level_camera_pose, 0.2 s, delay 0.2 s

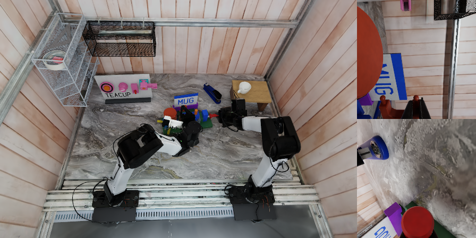R 235 907 608, -39 70 60, 14 69 -71, 16. L 38 780 560, -20 0 98, 5 -100 2, 8. Camera 950, 2 84 54, 100 -2 0
R559727402461570560514569429016 L510695390480500598505400502008

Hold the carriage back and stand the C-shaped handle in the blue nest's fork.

R566727404466571562515569429000 L509696390479500598503400500000
